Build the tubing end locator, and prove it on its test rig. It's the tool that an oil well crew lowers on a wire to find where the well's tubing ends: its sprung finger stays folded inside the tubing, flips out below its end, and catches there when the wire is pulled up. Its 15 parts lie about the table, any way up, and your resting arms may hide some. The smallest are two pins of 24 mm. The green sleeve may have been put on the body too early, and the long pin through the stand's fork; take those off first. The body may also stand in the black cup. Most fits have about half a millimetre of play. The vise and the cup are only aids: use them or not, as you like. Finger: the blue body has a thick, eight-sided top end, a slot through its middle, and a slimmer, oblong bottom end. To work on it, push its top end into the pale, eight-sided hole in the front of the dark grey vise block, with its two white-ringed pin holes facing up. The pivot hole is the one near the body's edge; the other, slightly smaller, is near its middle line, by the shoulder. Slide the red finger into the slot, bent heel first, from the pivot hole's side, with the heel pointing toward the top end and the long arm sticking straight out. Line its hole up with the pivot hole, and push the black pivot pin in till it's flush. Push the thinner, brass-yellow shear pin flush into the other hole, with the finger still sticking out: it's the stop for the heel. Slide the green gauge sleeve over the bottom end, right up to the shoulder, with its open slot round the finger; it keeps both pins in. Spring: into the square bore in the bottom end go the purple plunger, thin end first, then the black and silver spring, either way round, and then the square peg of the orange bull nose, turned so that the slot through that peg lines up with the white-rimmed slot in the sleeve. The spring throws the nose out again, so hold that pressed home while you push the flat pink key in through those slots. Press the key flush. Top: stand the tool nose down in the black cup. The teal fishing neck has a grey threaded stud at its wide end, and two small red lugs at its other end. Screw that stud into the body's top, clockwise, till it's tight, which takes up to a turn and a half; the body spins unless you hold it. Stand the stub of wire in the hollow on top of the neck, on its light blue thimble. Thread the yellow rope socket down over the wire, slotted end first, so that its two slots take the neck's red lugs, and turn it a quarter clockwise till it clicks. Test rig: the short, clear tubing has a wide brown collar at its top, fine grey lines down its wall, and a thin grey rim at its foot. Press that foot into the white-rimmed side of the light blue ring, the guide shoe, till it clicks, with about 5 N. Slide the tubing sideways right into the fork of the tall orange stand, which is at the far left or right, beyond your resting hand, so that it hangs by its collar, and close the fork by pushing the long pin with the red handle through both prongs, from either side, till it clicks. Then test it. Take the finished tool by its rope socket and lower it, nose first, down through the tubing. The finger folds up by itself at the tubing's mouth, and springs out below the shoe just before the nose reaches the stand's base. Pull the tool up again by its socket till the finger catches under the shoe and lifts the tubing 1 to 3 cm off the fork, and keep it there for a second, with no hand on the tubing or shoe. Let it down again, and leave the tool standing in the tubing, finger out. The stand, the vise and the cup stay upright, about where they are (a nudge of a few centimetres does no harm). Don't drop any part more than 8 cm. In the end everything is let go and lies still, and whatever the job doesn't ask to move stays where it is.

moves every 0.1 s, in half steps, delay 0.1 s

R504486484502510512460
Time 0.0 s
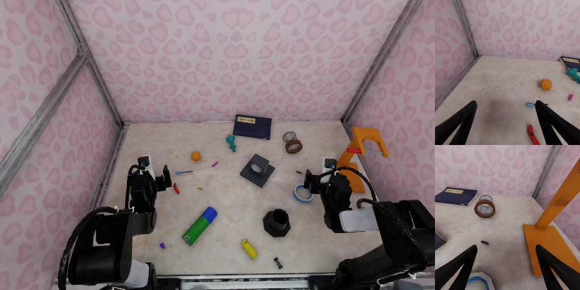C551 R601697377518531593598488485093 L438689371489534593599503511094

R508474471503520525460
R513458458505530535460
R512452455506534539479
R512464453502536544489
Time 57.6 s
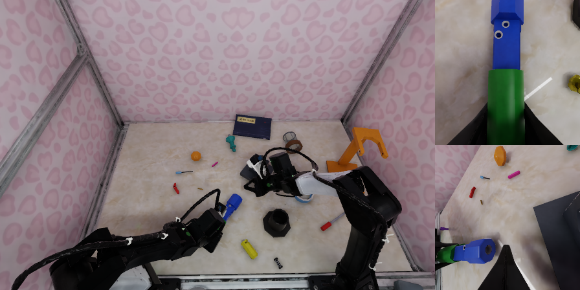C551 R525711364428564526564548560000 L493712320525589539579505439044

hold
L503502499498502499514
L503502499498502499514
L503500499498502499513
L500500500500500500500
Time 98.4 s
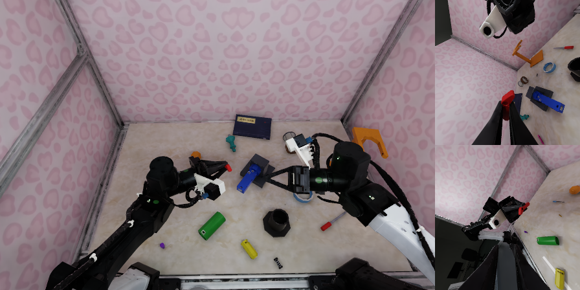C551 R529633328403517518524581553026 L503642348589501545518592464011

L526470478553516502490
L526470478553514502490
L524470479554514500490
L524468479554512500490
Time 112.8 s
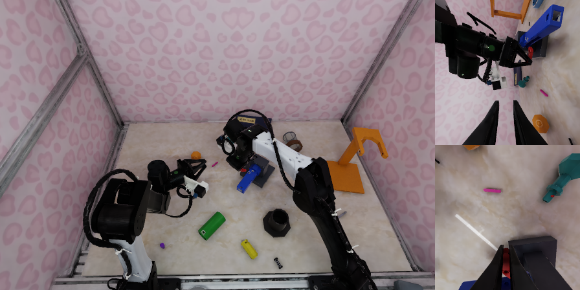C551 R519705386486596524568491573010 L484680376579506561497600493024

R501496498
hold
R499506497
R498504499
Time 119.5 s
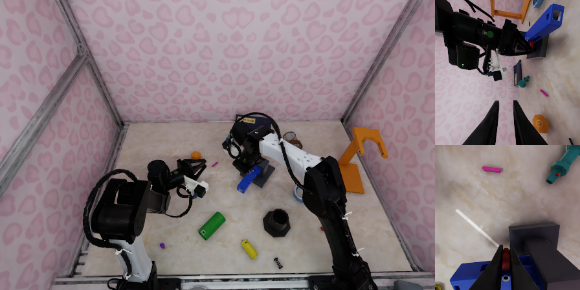C551 R525705380488597520567493574017 L484680376579506561497600493024

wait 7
R502486501
R503472497
R504458495
R507448492
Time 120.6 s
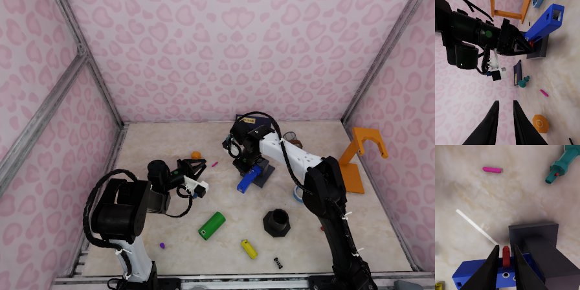C551 R525703380488597520567493574023 L484680376579506561497600493024

R511444489
R512448486
R519454484
R527458487495500496500
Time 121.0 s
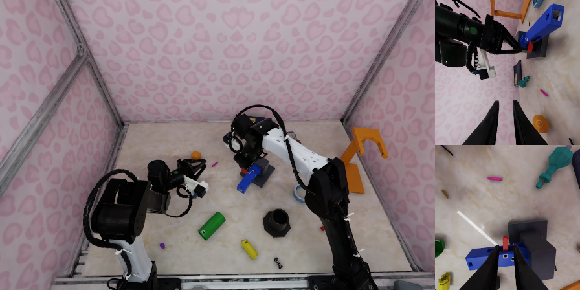C551 R525695380487597522567492574023 L484680376579506561497600493024

R549468496493498495500
R568474508494496493500
R583482514494494493500
R585484515494492493500
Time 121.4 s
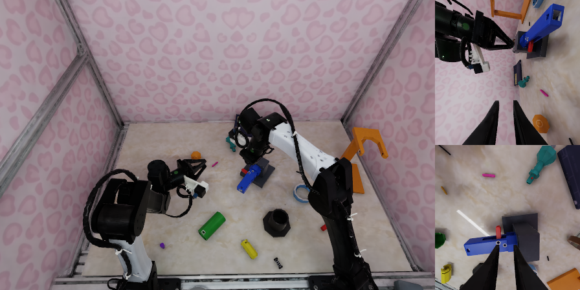C551 R533690381489597521569492572023 L484680376579506561497600493024

R582488512492488493500
R581490509492484493500
R572494508490484494500
R574506504489482491500
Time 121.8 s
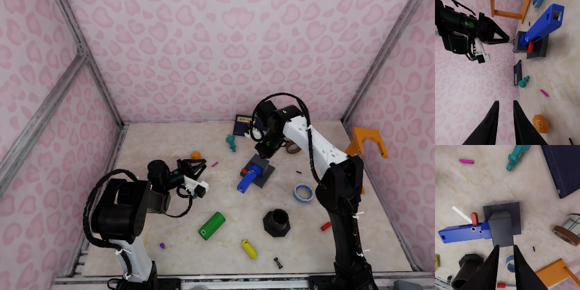C551 R547688386492598520568491573023 L484680376579506561497600493024

R576514503486480488500
R580530500482478486500
R555532497484480487500
R558552495479480483500
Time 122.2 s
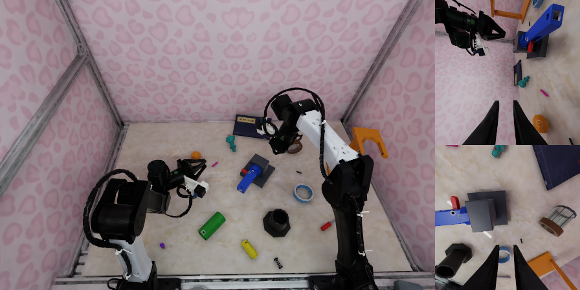C551 R560684389494598519565489576023 L484680376579506561497600493024

R565570494474478479500
R576580494471476475500
R561572493474480479500
R565574490473478476500
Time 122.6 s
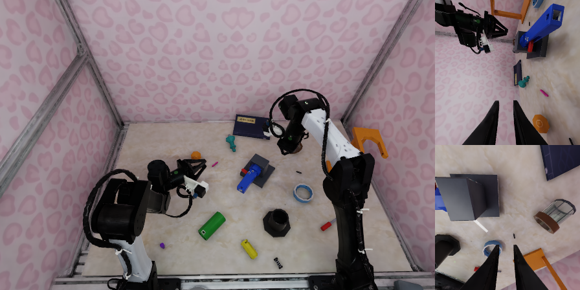C551 R569688390500599513559489580023 L484680376579506561497600493024

R559574487474476474500
R558580485472476473500
R548576483472480478500
R541574480474480479500
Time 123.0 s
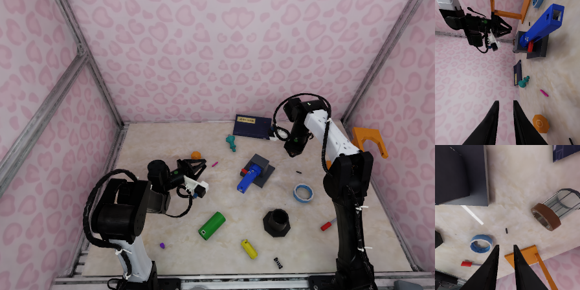C551 R578694391508599509552488585023 L484680376579506561497600493024

R536572476473482481500
R532572474473484481500
R527572476474486483500
R524572477476488484500
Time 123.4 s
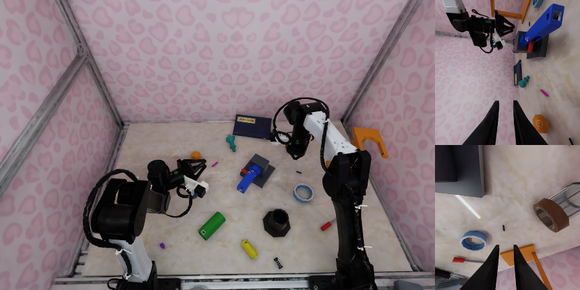C551 R582697391514599505546489588023 L484680376579506561497600493024

R524568477476488486500
R522566479477490487500
R522564479477490487500
R522566479477490487500
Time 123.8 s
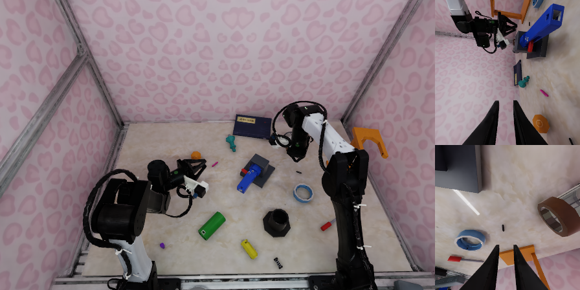C551 R584700390517598503543490590023 L484680376579506561497600493024

R518560477479490489500
R515556478478492491500
R513552477480494492500
R513548479481494492500
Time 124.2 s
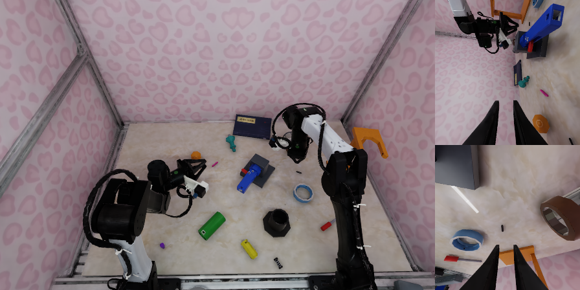C551 R585702390519598502541490591023 L484680376579506561497600493024

R511546479481494492500
R511544479481494492500
R508540480483496493500
R507528483486498497500
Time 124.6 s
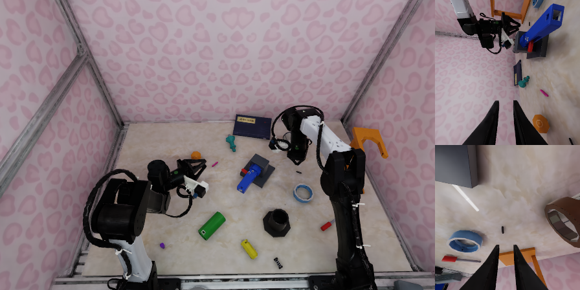C551 R586706389521598499539493592023 L484680376579506561497600493024

R505510487492498499500
R503498493
R500494494
R500494496
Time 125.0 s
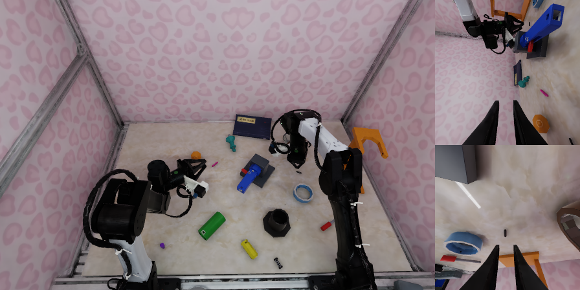C551 R587709388522597495538496592023 L484680376579506561497600493024

R499494497
R498494499
R498496499
R497496501
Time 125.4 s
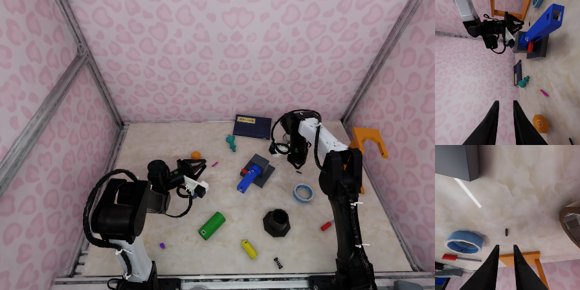C551 R587709387522597494538497592023 L484680376579506561497600493024

R499496502
R498494504
R498494504
R502512501
R506526500503502499500
R506534500
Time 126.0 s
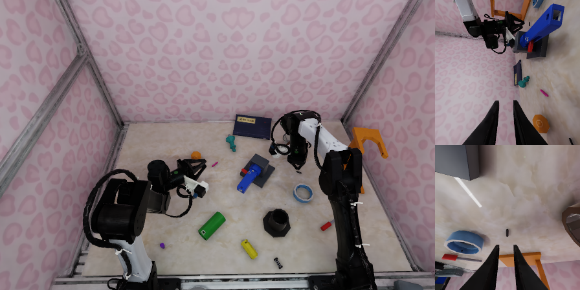C551 R587710386523597492538499592023 L484680376579506561497600493024

R504520510506502500500
R503512519510502502500
R503510519510502502500
R503514514508500501500
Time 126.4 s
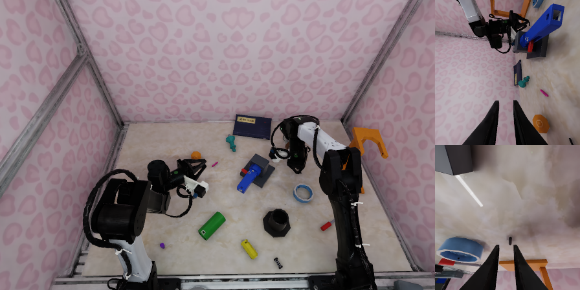C551 R588715385523597491539500592023 L484680376579506561497600493024

R502510512506500500500
R499508513506500500500
R499508513506500500500
R500512511506500500500
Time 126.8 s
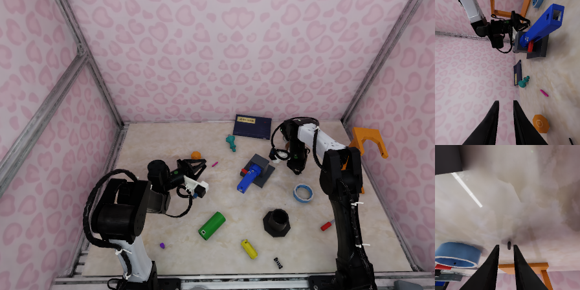C551 R588717385523597491539499592023 L484680376579506561497600493024

R501516509
R501512509
R500506511
R500504511
